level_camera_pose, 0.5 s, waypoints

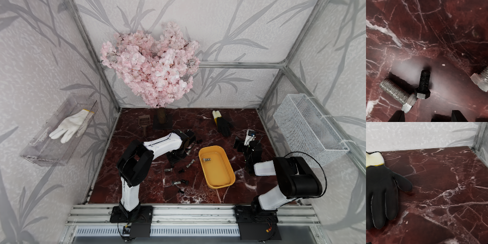R 386 778 502, 16 34 93, 99 -2 -17, 92. L -46 812 377, -20 98 5, 82 14 55, 39. Camera 880, 1 77 63, 100 -1 0
R597694375516534593599498483092 L488703344480598505582514555039

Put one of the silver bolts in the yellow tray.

L485715345481598508590514542040
